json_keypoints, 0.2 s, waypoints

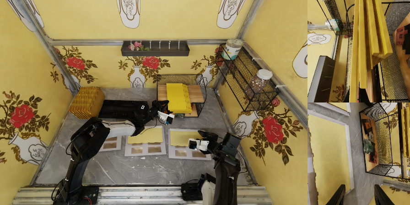R 241 -324 120, 79 31 -54, 60 -15 79, 43. L 425 -159 191, 63 -78 1, 2 0 -100, 4. Camera -76 -70 799, 64 -1 -77, -3 -100 -1
{"right": {"points": [146.2, -361.2, 184.2, 221.6, -319.5, 94.9, 259.4, -328.9, 144.9]}, "left": {"points": [349.9, -65.5, 189.9, 425.5, -158.9, 179.1, 425.1, -158.9, 203.3]}}

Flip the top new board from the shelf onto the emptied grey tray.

{"right": {"points": [146.2, -361.2, 184.1, 221.3, -319.2, 94.5, 259.7, -328.7, 145.4]}, "left": {"points": [350.0, -64.8, 193.6, 425.6, -158.3, 186.6, 425.1, -158.1, 206.6]}}
